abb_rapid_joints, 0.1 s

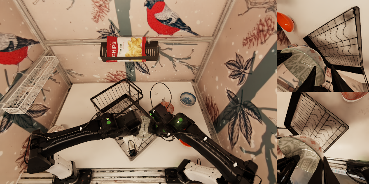R joints 42 63 64 -65 0 54, 186 -138 212, 31 30 -90, -15 -92 -36, 4. L joints -67 92 85 -57 -12 104, 184 -35 210, 35 -30 -89, -13 92 -36, 35. Camera -107 -75 882, 64 1 -77, 0 -100 -2
T_ROB_R: MoveAbsJ [41.9,62.8,63.6,-64.7,-0.2,54.3], vmax, fine, tool0;
T_ROB_R: g_MoveTo 3.9;
T_ROB_L: MoveAbsJ [-66.8,92.0,84.9,-56.7,-11.6,104.4], vmax, fine, tool0;
T_ROB_L: g_MoveTo 34.9;

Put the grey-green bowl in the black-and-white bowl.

T_ROB_R: g_MoveTo 0.0;
T_ROB_L: MoveAbsJ [-66.4,91.9,84.7,-55.4,-11.5,104.4], vmax, fine, tool0;
T_ROB_L: g_MoveTo 28.2;
